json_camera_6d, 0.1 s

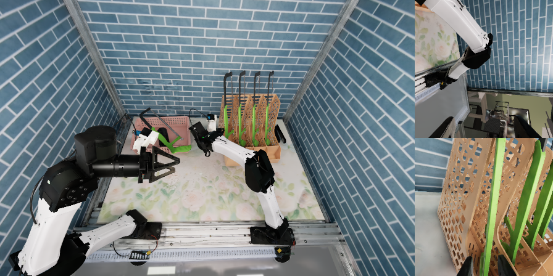R 73 -43 936, 51 -39 76, 84 3 -55, 27. L -97 77 479, 92 6 38, 35 -52 -78, 59. Camera 882, 5 -62 -78
{"right": {"position": [0.073, -0.043, 0.936], "rotation": [-0.194, -0.920, -0.340, 0.835, 0.027, -0.549], "gripper": 0.027}, "left": {"position": [-0.097, 0.077, 0.479], "rotation": [-0.156, -0.850, 0.502, 0.354, -0.523, -0.776], "gripper": 0.059}}

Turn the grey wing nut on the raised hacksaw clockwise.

{"right": {"position": [0.074, -0.058, 0.912], "rotation": [-0.151, -0.905, -0.398, 0.847, 0.089, -0.523], "gripper": 0.028}, "left": {"position": [-0.097, 0.077, 0.479], "rotation": [-0.156, -0.850, 0.503, 0.353, -0.523, -0.776], "gripper": 0.060}}
